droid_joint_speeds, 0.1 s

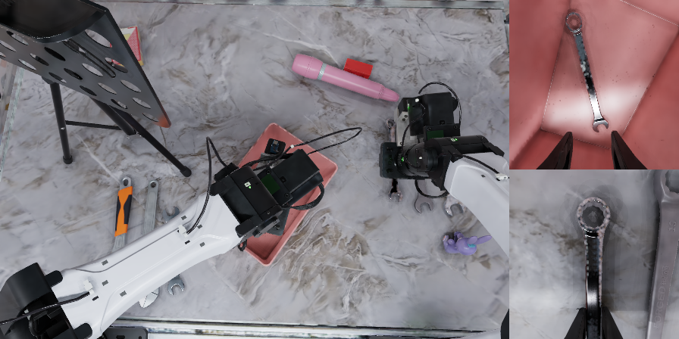R joints 6 105 63 -34 1 6, 369 -270 18, 25 0 -97, 0 -100 0, 13. L joints -53 112 89 -60 -5 -38, 257 1 76, 16 -4 -99, -26 -97 -1, 39. Camera 149 0 755, 26 2 -97, 3 -100 -1

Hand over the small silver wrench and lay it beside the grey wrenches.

[0.00, -0.01, -0.02, 0.01, 0.00, -0.01, 0.67, 0.06, 0.19, -0.08, 0.28, -0.01, 0.07, 0.62]
